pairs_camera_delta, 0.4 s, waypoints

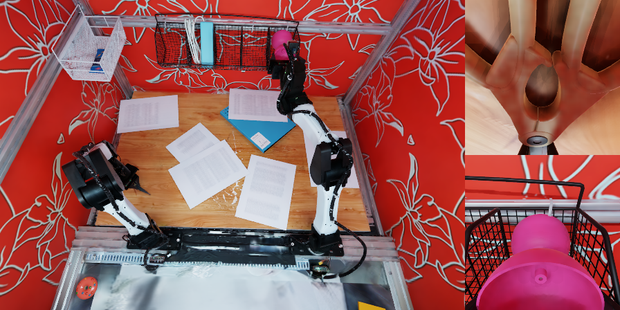R 200 -380 887, 1 -88 47, 100 1 1, 82. L -407 132 971, 21 57 79, 47 -77 43, 15. Camera 939, 2 -47 -88

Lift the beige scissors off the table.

R: position x=+0 y=+1 z=+2 rotation rx=-1.1 ry=+0.5 rz=-0.3 grip=+14 | L: position x=+0 y=-4 z=-7 rotation rx=+0.0 ry=+0.1 rz=-0.1 grip=-15
